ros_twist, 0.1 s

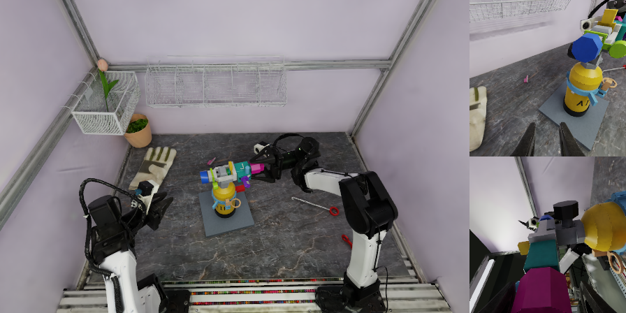R 343 -6 259, -27 96 1, -18 -4 -98, 68. L 256 272 229, 76 -58 -29, -61 -79 -1, 23. Camera -110 67 878, 63 -2 -77, -2 -100 0

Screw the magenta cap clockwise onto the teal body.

right_twist: {linear: {x: -0.004, y: -0.001, z: -0.006}, angular: {x: 0.00, y: 0.00, z: 0.00}}
right_gripper: {position: 0.068}
left_twist: {linear: {x: 0.000, y: 0.000, z: 0.000}, angular: {x: 0.00, y: 0.00, z: 0.00}}
left_gripper: {position: 0.022}
